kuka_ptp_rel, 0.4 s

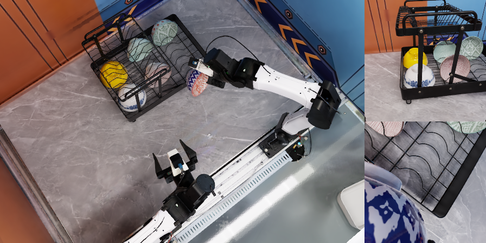R joints 25 80 66 -44 14 -19, 339 -192 190, 59 1 -81, 52 -77 37, 7. L joints -85 52 31 -7 -74 -27, 178 104 244, 98 -16 -13, -16 -99 -1, 93. Camera -53 215 1426, 23 -17 -96, -60 -80 0

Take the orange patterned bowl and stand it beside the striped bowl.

R: PTP_REL {A1 -3.30, A2 -0.54, A3 -2.18, A4 3.45, A5 -0.62, A6 -4.30}
R: GRIP(0.0)
L: PTP_REL {A1 -0.05, A2 0.10, A3 0.05, A4 0.14, A5 0.02, A6 0.02}
L: GRIP(93.1)
